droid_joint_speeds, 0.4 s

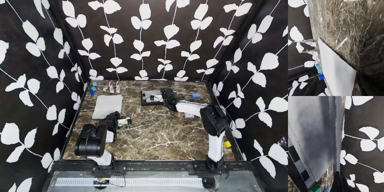R joints 36 116 76 4 29 -73, 493 -70 110, 85 -2 -52, 52 3 85, 1. L joints -2 89 13 46 -1 90, 340 294 38, 86 -1 -50, -50 1 -86, 66. Camera -134 115 885, 62 -2 -79, -2 -100 2

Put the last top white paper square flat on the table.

[0.01, 0.02, -0.02, 0.04, 0.02, 0.02, 1.00, 0.00, 0.01, 0.05, -0.04, 0.00, 0.00, 0.28]
